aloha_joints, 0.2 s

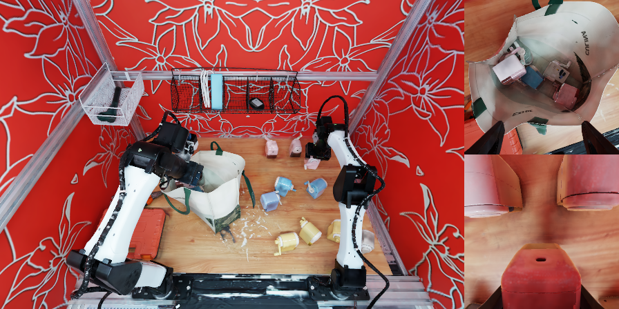R joints -2 139 132 -69 1 6, 527 -323 93, 25 -2 -97, -14 -99 -2, 55. L joints -16 79 99 -81 0 2, 280 209 303, 43 -16 -89, -33 -94 1, 79. Camera -135 67 880, 65 0 -76, 0 -100 0
[-0.282, 1.383, 1.719, -1.420, 0.007, 0.037, 0.86, -0.030, 2.423, 2.306, -1.207, 0.016, 0.110, 0.60]

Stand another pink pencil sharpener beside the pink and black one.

[-0.282, 1.383, 1.719, -1.420, 0.007, 0.037, 0.87, -0.043, 2.441, 2.342, -1.189, 0.048, 0.141, 0.16]
